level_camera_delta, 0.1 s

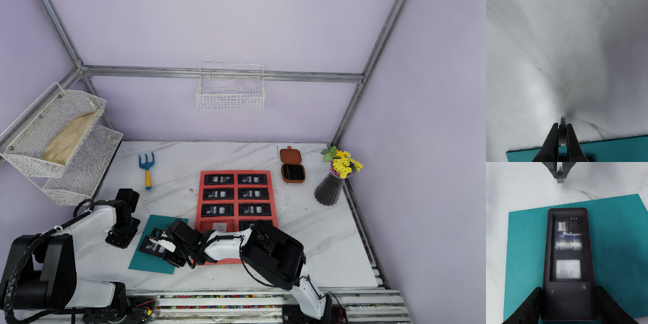R -236 839 293, -66 73 17, 26 1 97, 55. L -401 829 326, -27 96 3, 25 4 97, 9. Camera 862, 3 76 65, 100 -3 0

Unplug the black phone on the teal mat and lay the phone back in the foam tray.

R500489500500501501486 L502492504502500497491
